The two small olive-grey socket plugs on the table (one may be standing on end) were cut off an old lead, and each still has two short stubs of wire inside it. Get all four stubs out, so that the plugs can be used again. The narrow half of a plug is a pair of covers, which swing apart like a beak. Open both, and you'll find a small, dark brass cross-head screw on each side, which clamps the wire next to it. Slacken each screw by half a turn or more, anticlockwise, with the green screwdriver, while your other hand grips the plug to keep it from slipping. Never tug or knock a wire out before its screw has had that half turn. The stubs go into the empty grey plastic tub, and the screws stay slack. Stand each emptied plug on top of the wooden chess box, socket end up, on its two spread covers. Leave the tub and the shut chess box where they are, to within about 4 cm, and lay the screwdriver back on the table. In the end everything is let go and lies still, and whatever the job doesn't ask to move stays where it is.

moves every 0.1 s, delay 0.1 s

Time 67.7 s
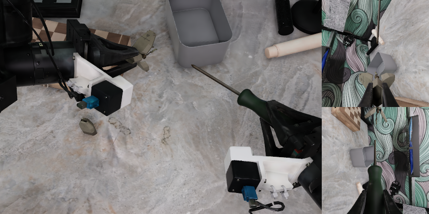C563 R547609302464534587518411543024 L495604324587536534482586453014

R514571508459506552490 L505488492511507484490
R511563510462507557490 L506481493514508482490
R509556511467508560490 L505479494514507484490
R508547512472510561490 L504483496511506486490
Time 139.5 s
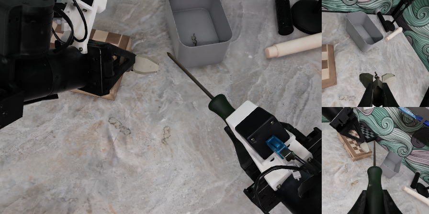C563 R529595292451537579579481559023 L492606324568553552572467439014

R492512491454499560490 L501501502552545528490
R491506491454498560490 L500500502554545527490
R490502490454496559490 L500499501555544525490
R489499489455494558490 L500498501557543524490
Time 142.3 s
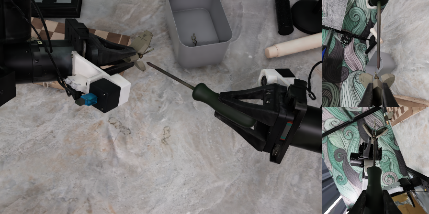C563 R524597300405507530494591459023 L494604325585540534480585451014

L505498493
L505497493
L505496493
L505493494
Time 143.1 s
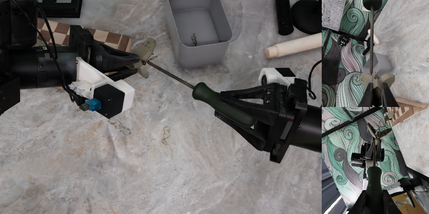C563 R524597300405507530494591459023 L495606323585541532479583448014

L501491498
L501491498
L501491499
L501495500
hold
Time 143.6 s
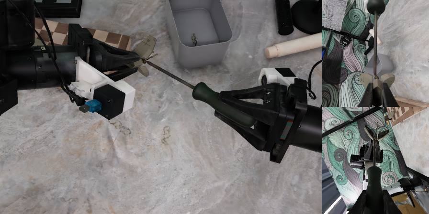C563 R524597300405507530494591459023 L495604322585541534480584450014

hold
hold
hold
hold
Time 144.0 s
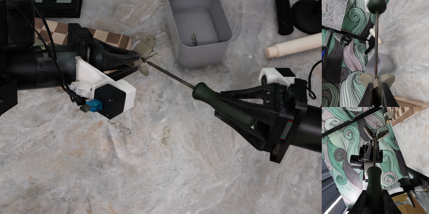C563 R524597300405507530494591459023 L495604323584541535480584450014

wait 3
L500500499
L500499499
L500498499
L500497499
L500497500
L500497500
L500497500
L500497500
L500497500
L500497500
L500496500
L500496500
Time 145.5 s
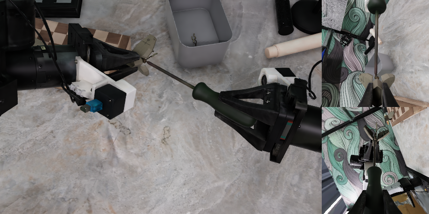C563 R524597300405507530494591459023 L495604323584541535480584450014

L500496500
L500497500
L500498500
L500498500
L500498500
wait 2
L500498500
L500498499
L500498499
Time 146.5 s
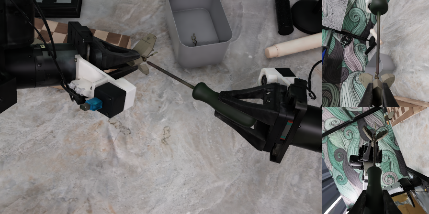C563 R524597300405507530494591459023 L495603323584541535480584450014

L500498499
hold
hold
hold
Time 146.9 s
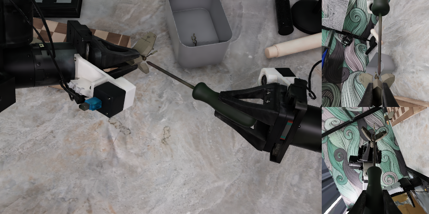C563 R524597300405507530494591459023 L495602323585540535480584450014

hold
L500501500
L500501500
L500502500
L500503500
L500502500
L500503500
L500502500
L500503500
L500503500
L500502500
L500502500
L500502500
L500502500
L500503500
L500503500
L500503500
L500504500
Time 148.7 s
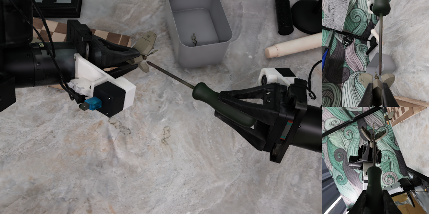C563 R524597300405507530494591459023 L495602323585540535480585451014

L500504500
L500503500
L500503500
L500502500
L500502500
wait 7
L502500496499503498490
L504497492498506497490
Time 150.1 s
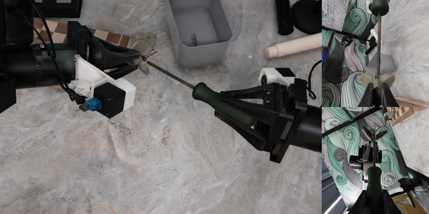C563 R524597300405507530494591459023 L495603322585540534480584450014

L507496489498507497490
L510495486498508496490
L512494484499509496490
L512494484499509496490
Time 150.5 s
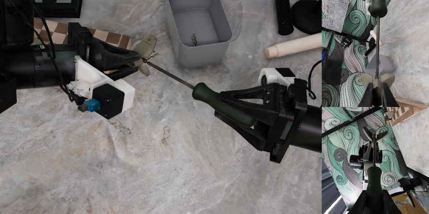C563 R524597300405507530494591459023 L496603322586540533480584450014

R500501501500501499490 L514494482498510496490
L516493480498511496490
R501501502 L518493477498512496490
R501501502 L519492475498513495490
R501500502500502499490 L519491475499513495490
R501500502 L519491475499513495490
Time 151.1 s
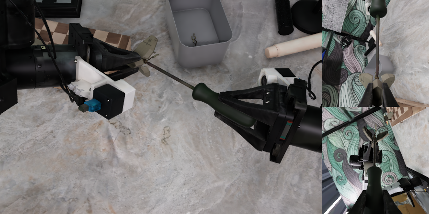C563 R524597300405508530495591459023 L496603322586540533480584450014

R501500502 L519491475499513495490
R501500503 L518491476499513495490
R501500503 L518491476499513495490
R501500503 L518491476499513495490
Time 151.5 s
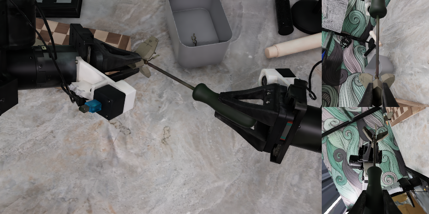C563 R524597300405508530495591459023 L496603322586540532480584450014

R501500503 L518491476499513495490
R501500503 L517491477499512495490
R501500503 L516491477499512495490
R501500503 L516491478499512495490
R501500503 L516491478499512495490
R500500504 L516491478499512495490
R499501505 L516491478499512495490
R499501506 L516490478499512495490
R498502507500503500490 L516491478499512495490
R498501507503502498490 L516491478499512495490
R498501507505502495490 L516490477499512495490
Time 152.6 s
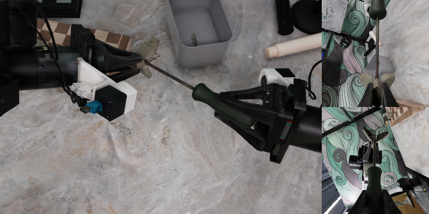C563 R524597300405509530495591459023 L496604322585541533479584450014

R498500507510500491490 L516490477499513495490
R499500507514499488490 L516490476498513495490
R499501506519497484490 L517490475498513495490
R499501505523496481490 L517491474497514495490
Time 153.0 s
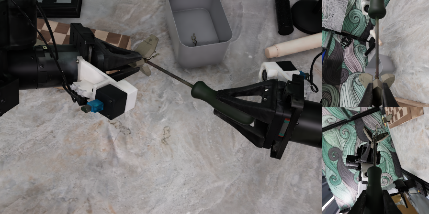C563 R523597301405514529504594467023 L496603322585540534480584450014

R499501505528495478490 L517491474497514495490
R499501505530494476490 L517491474497514495490
R499501505533493475490 L517491474497514495490
R499501506534492474490 L517491473497514495490
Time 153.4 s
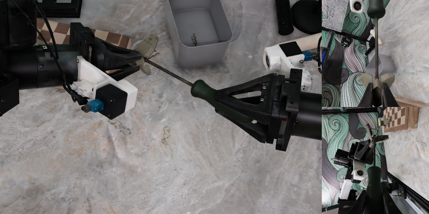C563 R523597301408527527525596489023 L496603323585540534480585451014

R499500506535492474490 L516491474497514495490
R499500506535491474490 L516492474497513495490
R498499506536491474490 L516492474497513495490
R498499507536490475490 L516492474497513495490
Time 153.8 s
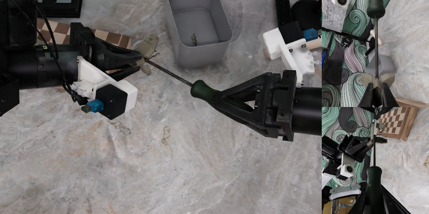C563 R523597300414542529548586519023 L496603322585540534480585451014

R498499508535490475490 L516492475497513495490
R497497508535490475490 L516492475497513495490
R496497508534490476490 L516492475497513495490
R496496508534490476490 L516491475497513495490
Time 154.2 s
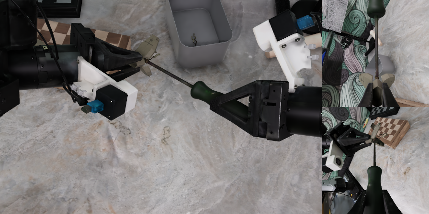C563 R523598300423554535564561546023 L496604322585540533479584450014

R496495508534489477490 L516490476497513495490
R495494508534489477490 L516489476498513494490
R494493508534489478490 L516488477499513494490
R493492508534489478490 L516487478499513494490
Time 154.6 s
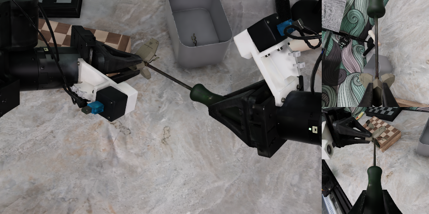C563 R523599299434561544570528566023 L496604322585542532479583449014

R493491508533489478490 L516487478499513494490
R492491508533489479490 L516486478500512494490
R491491508533488479490 L516485479500512493490
R490491508533488480490 L516485479500512493490
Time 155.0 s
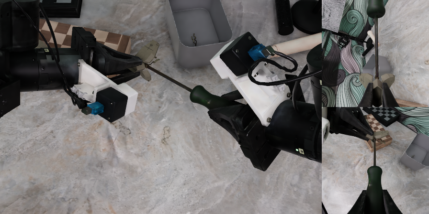C563 R524599299446563555564489576023 L496605321585542531478583448014

R489492508532488480490 L515485480500512493490
R488493507532488481490 L515485480501512493490
R487493507532488481490 L515485481501511494490
R486494507532488482490 L514485481501511494490
